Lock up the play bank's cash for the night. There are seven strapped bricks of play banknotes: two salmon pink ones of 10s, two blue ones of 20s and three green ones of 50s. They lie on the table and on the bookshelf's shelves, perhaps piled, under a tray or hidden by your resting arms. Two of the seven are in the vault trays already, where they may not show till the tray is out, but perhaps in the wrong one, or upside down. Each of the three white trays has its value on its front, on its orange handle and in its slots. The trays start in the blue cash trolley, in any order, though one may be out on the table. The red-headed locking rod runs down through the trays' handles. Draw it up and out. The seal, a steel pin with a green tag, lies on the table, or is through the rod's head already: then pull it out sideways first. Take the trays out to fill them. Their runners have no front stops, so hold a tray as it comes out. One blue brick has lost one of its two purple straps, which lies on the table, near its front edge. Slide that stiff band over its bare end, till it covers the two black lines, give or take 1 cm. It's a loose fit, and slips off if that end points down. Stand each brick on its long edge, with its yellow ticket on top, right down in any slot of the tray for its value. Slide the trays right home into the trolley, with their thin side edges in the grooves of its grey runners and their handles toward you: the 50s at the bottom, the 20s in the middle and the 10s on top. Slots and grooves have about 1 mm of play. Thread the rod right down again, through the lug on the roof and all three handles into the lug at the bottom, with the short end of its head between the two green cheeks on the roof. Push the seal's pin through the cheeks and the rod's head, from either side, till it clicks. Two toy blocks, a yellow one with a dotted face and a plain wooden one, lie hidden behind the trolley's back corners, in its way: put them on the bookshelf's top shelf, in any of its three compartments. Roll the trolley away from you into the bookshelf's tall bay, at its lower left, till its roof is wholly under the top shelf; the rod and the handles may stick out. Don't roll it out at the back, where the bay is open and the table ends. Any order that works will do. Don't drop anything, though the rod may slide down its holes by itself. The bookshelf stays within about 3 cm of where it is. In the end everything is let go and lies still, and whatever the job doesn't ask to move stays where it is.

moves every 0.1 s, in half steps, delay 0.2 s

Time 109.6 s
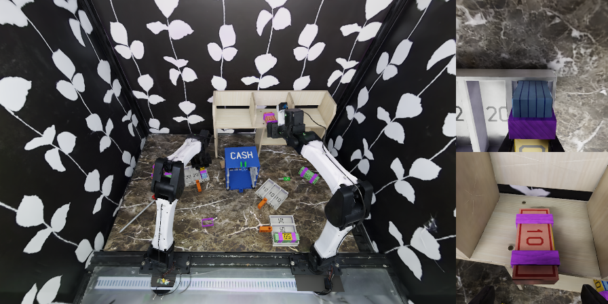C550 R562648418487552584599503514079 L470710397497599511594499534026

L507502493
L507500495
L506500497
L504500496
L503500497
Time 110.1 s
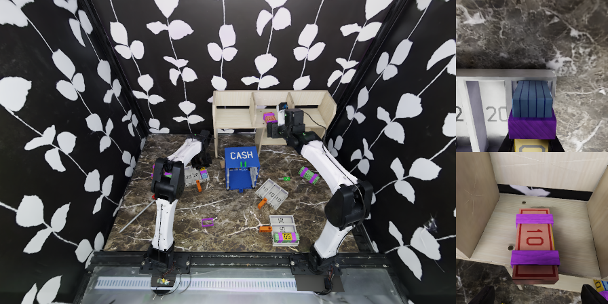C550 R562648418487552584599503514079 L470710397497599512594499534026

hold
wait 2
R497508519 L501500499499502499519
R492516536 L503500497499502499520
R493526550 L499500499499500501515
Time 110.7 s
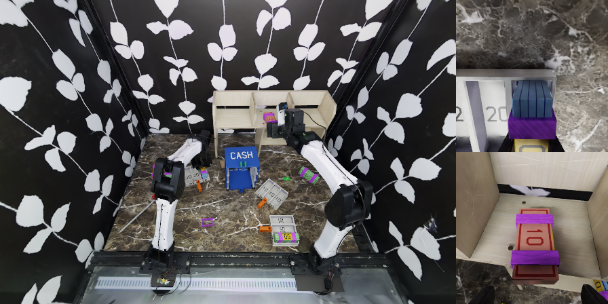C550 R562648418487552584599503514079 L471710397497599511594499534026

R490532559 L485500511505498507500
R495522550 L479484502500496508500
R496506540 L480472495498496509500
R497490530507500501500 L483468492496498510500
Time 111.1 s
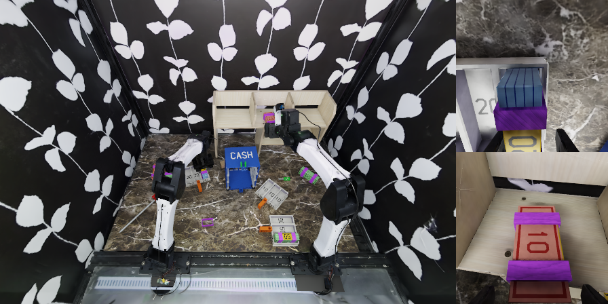C550 R561653422487554583599503514079 L474711395502600508595496532044

R497488524507500501500 L487462502502498507500
R500494518 L489464509506498505500
R499496516 L491466513509498505500
R501494517 L492464517509498505500
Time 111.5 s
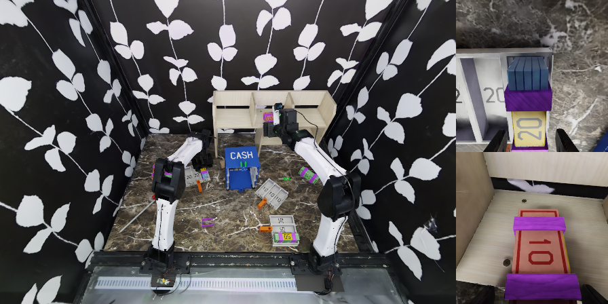C550 R560654425487554583599503514079 L473708393501600504595498532044

R499496516 L493460520512498505500
R501496514 L494460522512498505500
R502496507 L492466517510498504500
R502496504 L492470515510498504500
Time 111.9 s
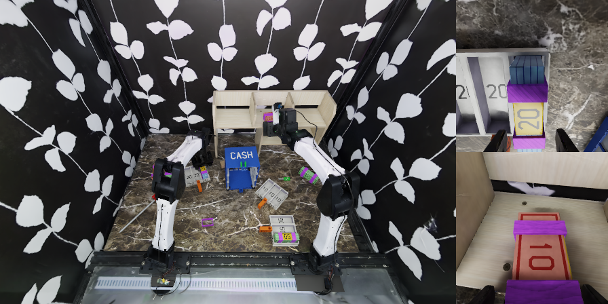C550 R559654426487553584599503514079 L473705393501600505595498532044

R503496503 L491476516509498505500
R504496501 L492478515509498505500
R504500501500500500460 L491478516510498504500
R503502500499500501460 L491482516509498505500
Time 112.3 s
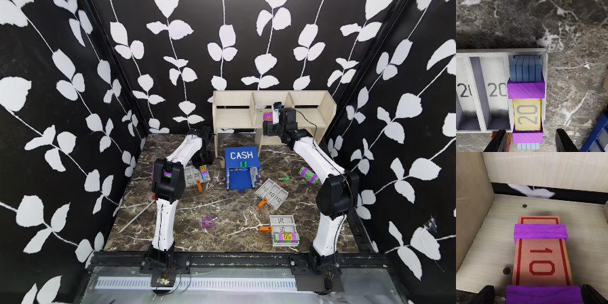C550 R559654427487552584599502514079 L474703394501600505595497532044

R500502500499500501475 L492482515509498505500
R499502499497500500484 L492482515509498505500
R499502499497500500484 L493488510507498504500
R499502499497500500484 L495492506506498503500
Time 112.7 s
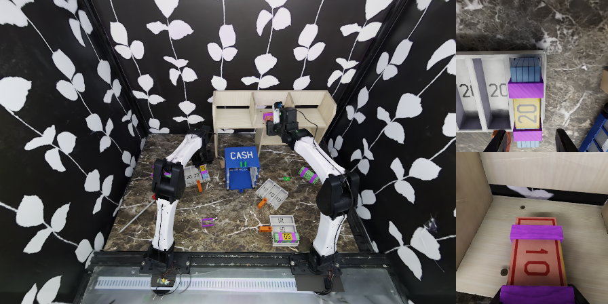C550 R560653427487552584599502514051 L473702394500600507595497532044

R498502496 L496492504
R500502497 L499494501
R500502497 L500494500
R500502497 L500494500
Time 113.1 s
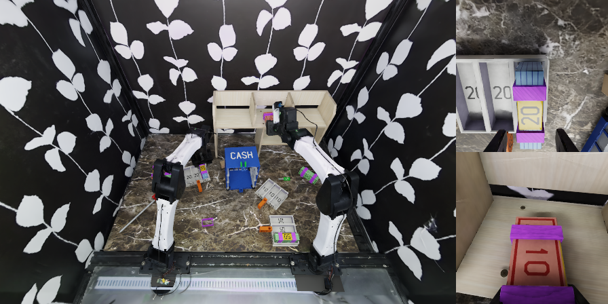C550 R560653427487552584599502514051 L472702395498600508594499533044

L501496499
hold
L500504497
L500506497
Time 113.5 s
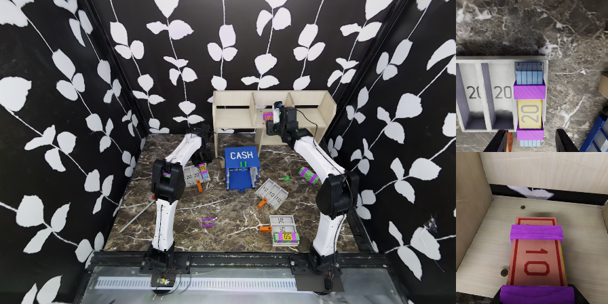C550 R560653427487553584599502514051 L472700395499600510594498533044

hold
hold
hold
hold
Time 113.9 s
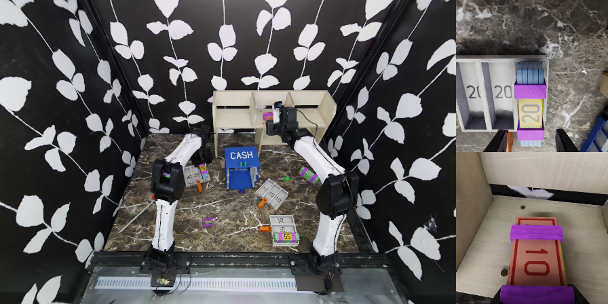C550 R560653427487553584599502514051 L472701395498600509594498533044

hold
R495482485504490496490 L519492491502514491518
R491462471508478491490 L539484481508528483517
R492446447516468488490 L550472462510538474509
R492430425526462486490 L557460452514544470500
R495426431529468489490 L548462465513538474500
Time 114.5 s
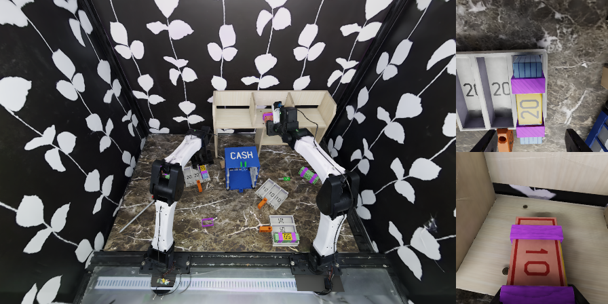C550 R559653426484553583598501518051 L474701392501600509596496528061

R497422432535466488490 L546466466511538473500
R499426432539464490490 L548474462510540474500
R505438435536468490490 L540484458506538476500
R505432429538466488490 L546476455507540474500
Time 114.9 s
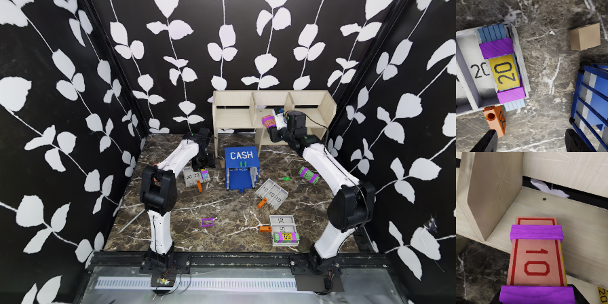C550 R559650414474551582594494534051 L479695384515598513598483511061

R502426426540462488490 L549468458509542473500
R499434432538464488490 L543472461509538475500
R499434426539462490490 L547470457509542473500
R497434422540460488490 L550470454510544471500
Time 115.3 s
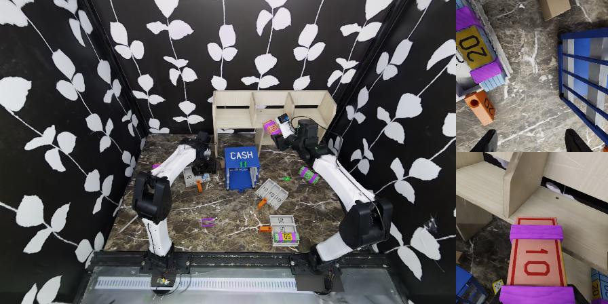C550 R560647403464546581587485548051 L484692376527596512596474494061

R498444431536464490490 L543474461507538474500
R493446424539462487490 L549468458509540473500
R492452417543458485490 L553464453508544470500
R491466432535466488490 L543474461507538474500
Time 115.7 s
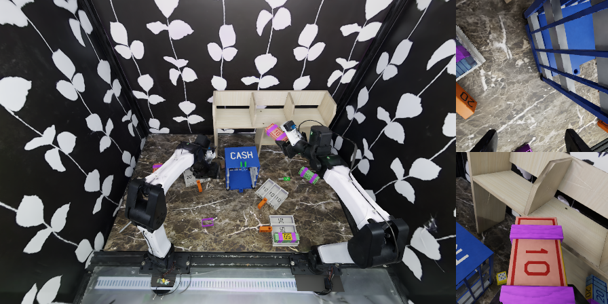C550 R562643393454540579578476558051 L488689369537593509592466479061

R486470428539464487490 L548468459509540473500
R479474425543460485490 L552466455510544468500
R476494413546456482490 L560460446510550466500
R469498412550454480490 L562454443512552463500
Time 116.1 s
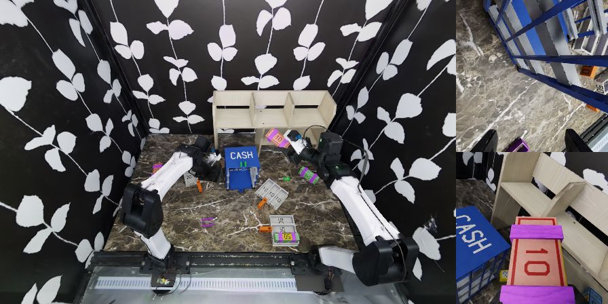C550 R561641381442533574565463567051 L493684362548588505582457462061

R458508419550454480490 L560454446512552463500
R452518425550456480490 L557456446510550466500
R460514443543464485490 L546464458507540471500
R458518446540466485490 L543466458506538470500
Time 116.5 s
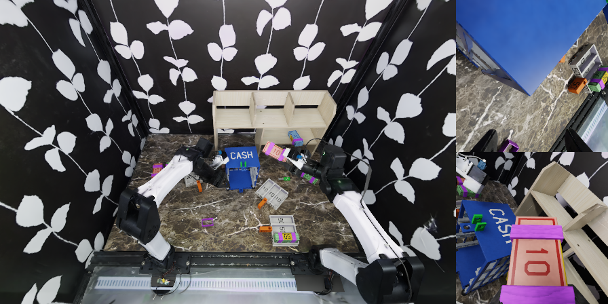C550 R557645368431528566547448571051 L501679354560580497565450443061

R456520444539466487490 L542462460506538470500
R455524443538468488490 L542462460506538470500
R454530440536468487490 L543460455506538470500
R453532441536468487490 L545456457507540468500
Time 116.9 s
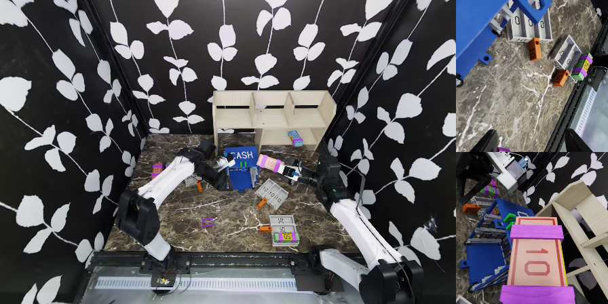C550 R552652361424527559533437571051 L505676349566575490551446433061

R458530446535470488490 L541456461508538470500
R458532446535470488490 L541454467507534471500
R458532446536470490490 L541458472507530474500
R458530446535470491490 L541462475505528477500
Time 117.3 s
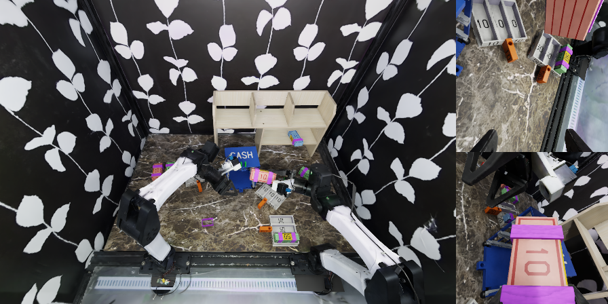C550 R544661351417528548515428568051 L510672342570568480532444424061

R466526451528474493490 L532472483500520482500
R472518459522480496490 L521480492499514486500
R477512466518482498490 L515490498497508489500
R481510470516486501490 L514492499495508490500
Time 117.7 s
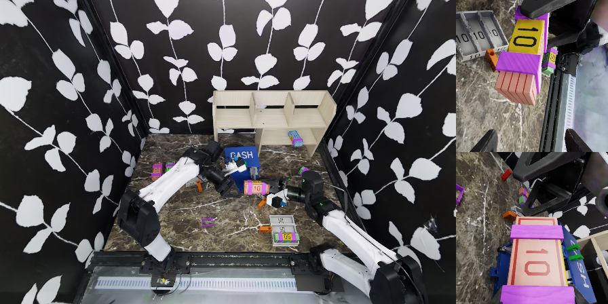C550 R538669344413529539502422563051 L514668339572564475521445419061

R486508477513488501490 L513492501495506490500
R488508478510490501490 L513492501495506490500
R489506479510490501490 L511494502497506492500
R489508479510492501490 L508494500498504493500
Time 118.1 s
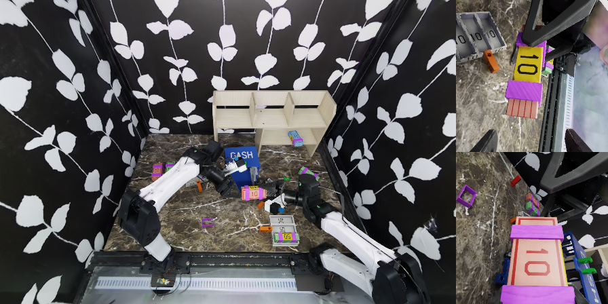C550 R536672340411530534496420560051 L514668339573563474519445419061

R489512479507492501490 L506496500
R489510482507492501490
R492504488509494502490
R497502492509496502490
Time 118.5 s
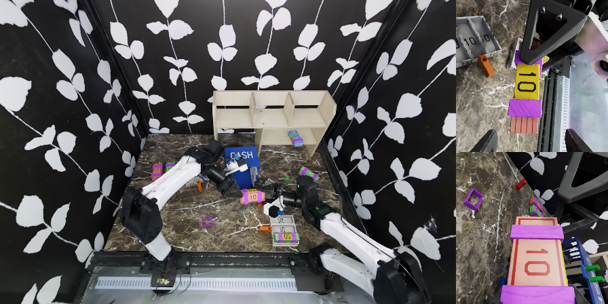C550 R534673338410530532494420560051 L516667339574560471515443419061

R498502493507496501490
R498502493506496503490
R498500493506498503490
R497500492506498503490
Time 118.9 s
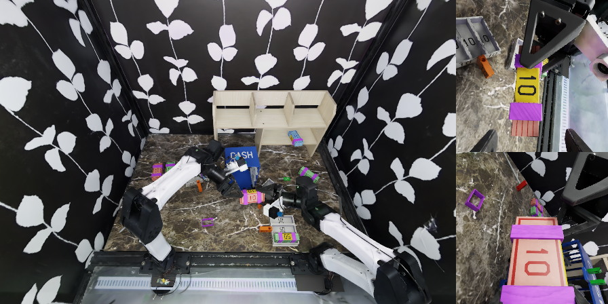C550 R534674337410530531493419559051 L516667339575560471515443419061

R498500493
R498496496
R499492499
R499492499
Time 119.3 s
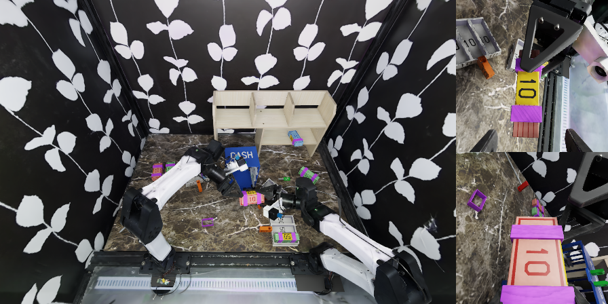C550 R534675336410530530493419558051 L516667339575560471515443419061

R499496499
hold
hold
hold
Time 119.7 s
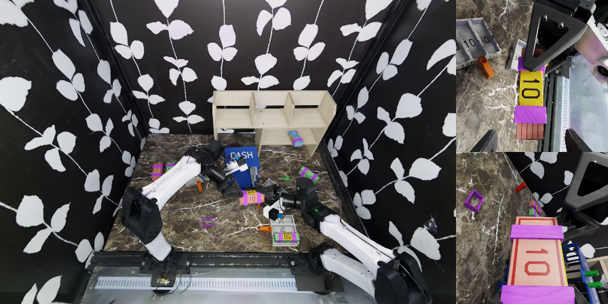C550 R533674336409528531493418556051 L516667339575560471515443419061

L511508502500500500500
L523512505503500497500
L529518504
L529520504501500499500
L523518507
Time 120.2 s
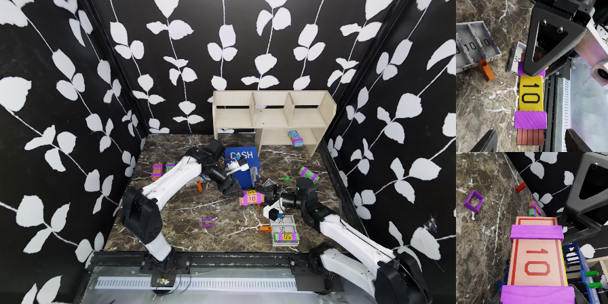C550 R533674336409528531493418556051 L518667339575559472513444418061

L516518503
L510520498497500503500
L507522493
L507522490496500504500
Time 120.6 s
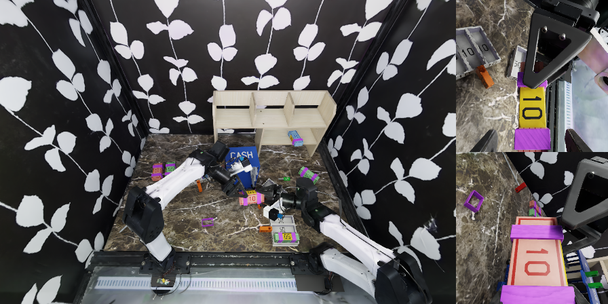C550 R533674336409528531493418556051 L521668339576558472512445418061

L505524491495500506500
L503518494497500506500
L501512499
L500512500
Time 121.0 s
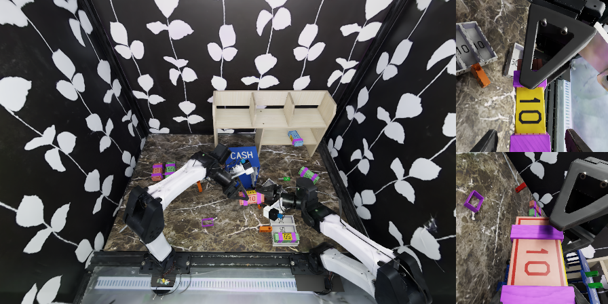C550 R533674336409528531493418556051 L522670337575558470511444418061

L500512503
L500512503
L500512503
L499510501
L499508501
L500504500
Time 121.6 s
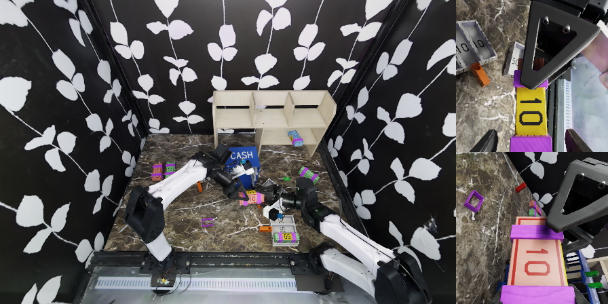C550 R533674336409528531493418556051 L522671337575559470512444418061

hold
hold
L500502500499500499460
L500502500499500499460
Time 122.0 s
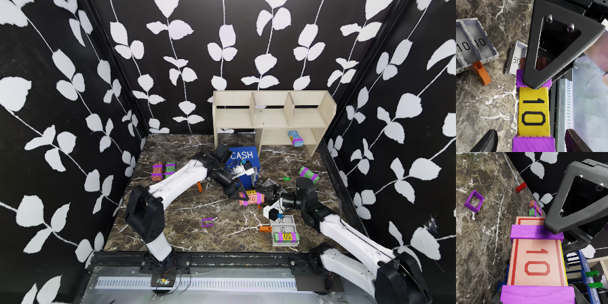C550 R533674336409528531493418556051 L522672337574560470513444418061

L500500500499500499474
L499500501500500500485
L500500500500500500485
L500500500500500500485
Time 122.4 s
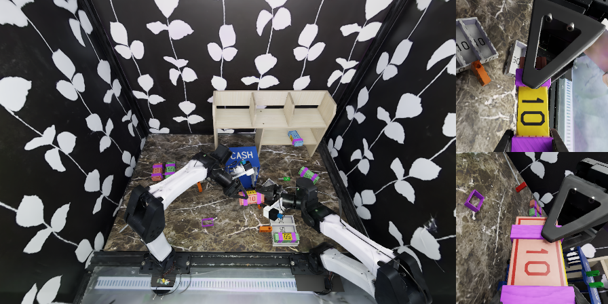C550 R533674336409529531493418557051 L522672337574560470513443419031

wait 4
R500500500500498500524
R500500500500500500524
R500500500500500500518
L500496500
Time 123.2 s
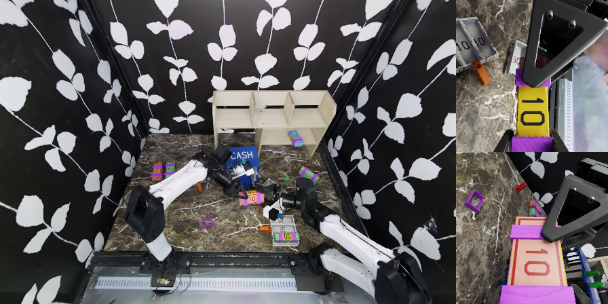C550 R533674336409529531493418557065 L522672337574560470513443419031

L500494500
L501494499
L501494499
L501494499
R523492480497492503500 L500494500
R545484462496486504500 L500494500
R549482458496484504500 L500494500
R553484478496494507500 L500494500
